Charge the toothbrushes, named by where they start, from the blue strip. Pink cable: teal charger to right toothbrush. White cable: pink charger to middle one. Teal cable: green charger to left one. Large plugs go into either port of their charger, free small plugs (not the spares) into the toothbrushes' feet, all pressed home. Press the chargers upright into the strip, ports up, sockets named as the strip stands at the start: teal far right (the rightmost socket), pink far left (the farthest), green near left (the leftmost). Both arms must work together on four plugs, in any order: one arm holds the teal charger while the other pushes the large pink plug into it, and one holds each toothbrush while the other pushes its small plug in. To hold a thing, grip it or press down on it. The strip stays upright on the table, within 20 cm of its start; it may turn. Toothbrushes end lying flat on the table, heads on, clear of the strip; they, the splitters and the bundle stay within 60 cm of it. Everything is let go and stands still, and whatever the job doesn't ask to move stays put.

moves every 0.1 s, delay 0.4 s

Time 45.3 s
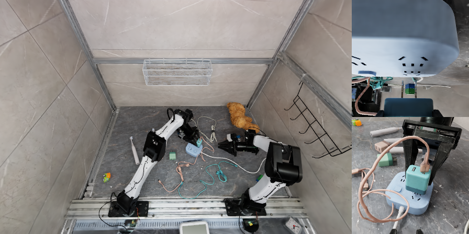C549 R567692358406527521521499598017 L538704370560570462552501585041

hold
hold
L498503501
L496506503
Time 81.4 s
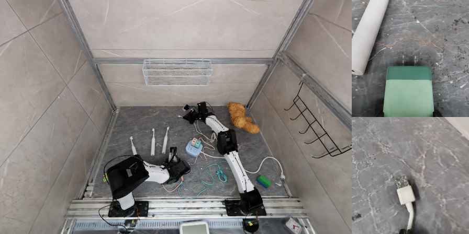C549 R518720438424553537543500590003 L497718349495562578600500506040

R508488487500508501499 L503448505480489486490
R511489483501512501499 L501459504471485483490
R513489482503515502499 L495478496465485485490
R514488480503518502499 L493497488460486486490
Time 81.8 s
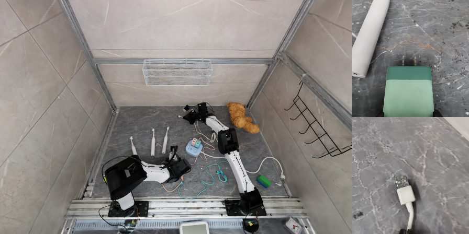C549 R519720437424553538544499590003 L498714349495563577600500506040

R514487481504519502499 L496505486459487486490
R511487487503516502499 L500509485458487484490
R509488492503513502499 L504508485459486483490
R505487500503508502499 L508505486459486481490
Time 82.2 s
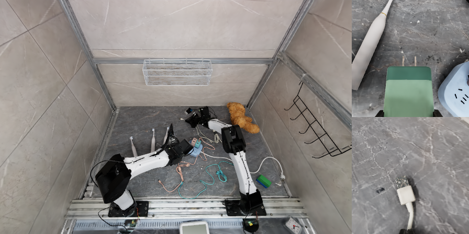C549 R523720428429554545553500585002 L502695357500577564595481523040

R503487502502505502499 L512503486460486480490
R502488503502503502524 L514503486460486479490
R502488503502503501524 L517502486460485479490
R501488502502502501517 L521502486459485479490
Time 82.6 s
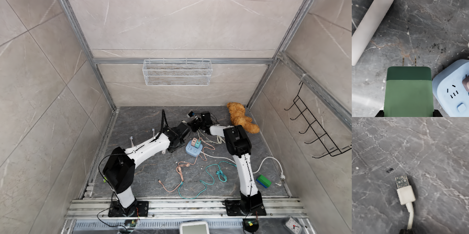C549 R526720422435554554564500577002 L502693359506592538587477543040

R499488500 L524502487459484478490
R499488500 L531503488459484478490
R498488501 L537504489459484477490
R498489502 L539504489469488482490
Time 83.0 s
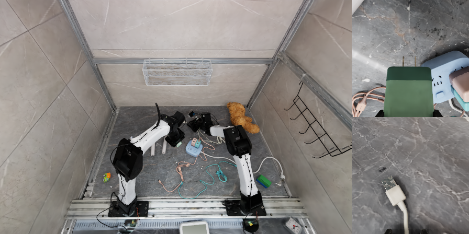C549 R528720423438554557567499574025 L506693363524597505572479567040

R498489503503499502500 L537504488477492487490
R498489503503499502500 L525499488485495492490
R498489503503499501500 L516495490490498494490
R498489503503499501500 L509496489492499496490
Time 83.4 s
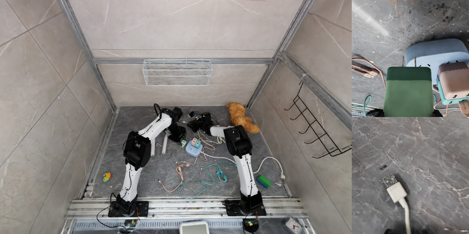C549 R528720422439555557568500573025 L514696365544588480556491582040

R498490504503499502500 L506498489493500497490
R498490504503499502500 L505500489493500498490
R498490504503499502500 L504500489493500498490
R498490504503500501500 L504501491494500499490
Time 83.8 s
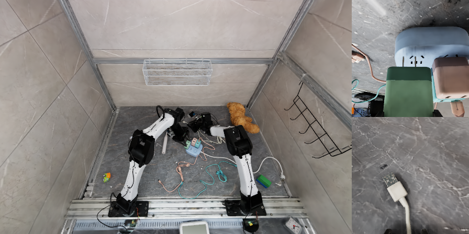C549 R528720422439555557568500573025 L520697365551582474551496586040

R498490504503500501500 L502501493496500499490
R499491505503500501500 L501501496
R499493504503500501500 L500500498
R499495504
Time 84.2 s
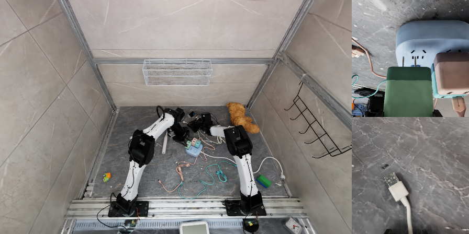C549 R528720422438555556568501574025 L521697364553580472550498586040

R499496503
R499497502
R499498502
R500498501
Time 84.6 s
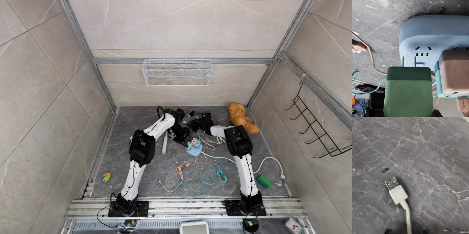C549 R528719422438554557568500574025 L522697363554579469550499586040

R500499501
hold
L500498501
L500498501
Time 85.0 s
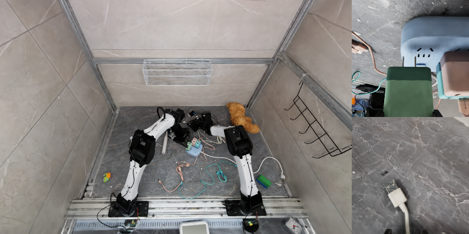C549 R528718423438553558568499574025 L522697363553579469550500586040

L500498501
hold
hold
L500498501
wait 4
L504499503
L507499504501500501490
L510499506
L511501506
L508507505498500503490
L506514503496500504490
L506515502496500504490
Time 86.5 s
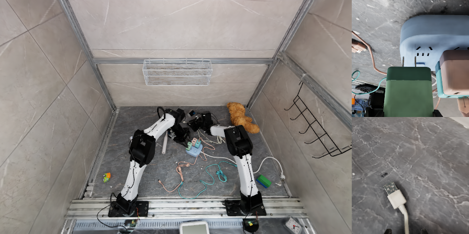C549 R527718423438553558568499574025 L523696363554579470550499586040

L503514500497500503490
L501511500497500503490
L500510500498500502490
L500510501498500502490
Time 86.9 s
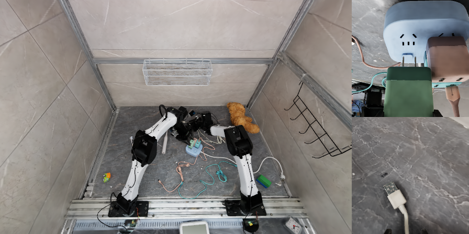C549 R527718423438553558568499574025 L526694365554579471550497586040

L500510501498500502490
L500510501498500502490
L500509501
L500506500
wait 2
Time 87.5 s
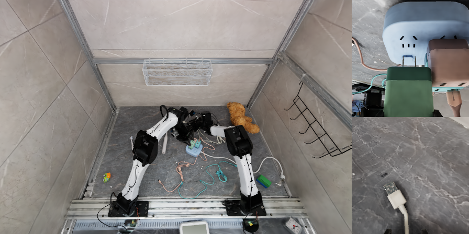C549 R527718423438553558568499574025 L527696365553579470551498586040

hold
hold
hold
hold
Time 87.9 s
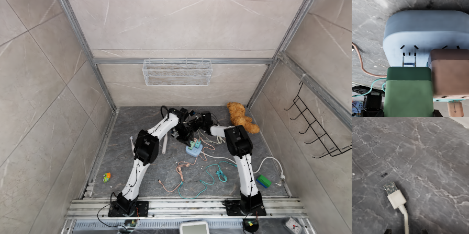C549 R527718423438553558568499574025 L526698365552580469551500586040

hold
L501501499
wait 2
L500504500
L500507501
L500510501
L500512501
L500510500
L500507501
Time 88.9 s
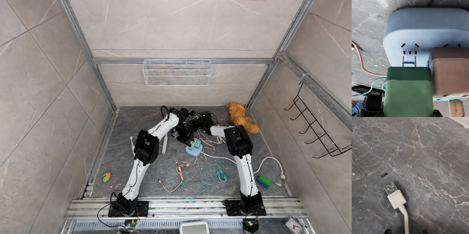C549 R527718423438553558568499574025 L527698365552580469551500586040

L500506500
L500504500
L500504500
L500504500
